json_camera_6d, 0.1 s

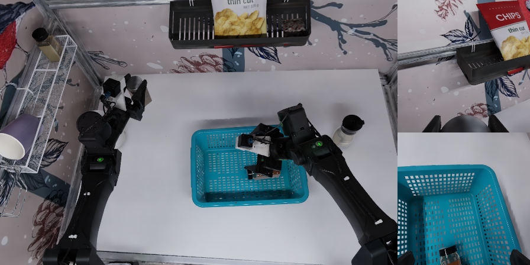R 149 55 908, -60 11 79, 14 -96 24, 86. L -167 -134 836, 38 -88 30, 92 35 -15, 42. Camera 1057, -10 -44 -89
{"right": {"position": [0.149, 0.055, 0.908], "rotation": [-0.784, -0.257, -0.564, 0.138, -0.960, 0.245], "gripper": 0.086}, "left": {"position": [-0.167, -0.134, 0.836], "rotation": [-0.027, -0.333, -0.943, 0.925, 0.349, -0.150], "gripper": 0.042}}

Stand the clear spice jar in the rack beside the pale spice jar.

{"right": {"position": [0.170, 0.079, 0.925], "rotation": [-0.920, -0.197, -0.339, 0.101, -0.955, 0.280], "gripper": 0.086}, "left": {"position": [-0.213, -0.137, 0.839], "rotation": [-0.060, -0.368, -0.928, 0.979, 0.160, -0.126], "gripper": 0.000}}
